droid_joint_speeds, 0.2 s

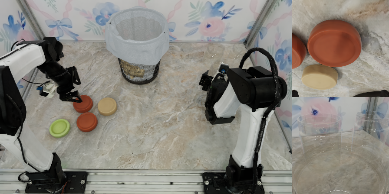R joints 7 122 32 82 27 3, 448 -332 63, 93 -36 -12, -36 -93 1, 93. L joints 4 100 76 -62 17 -102, 332 277 91, 7 -30 -95, 97 26 -1, 93. Camera -121 -1 714, 56 0 -83, 1 -100 0

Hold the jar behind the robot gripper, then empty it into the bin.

[0.00, 0.01, 0.01, 0.00, 0.00, 0.00, 0.00, 0.00, 0.00, 0.00, 0.00, 0.00, 0.00, 0.00]
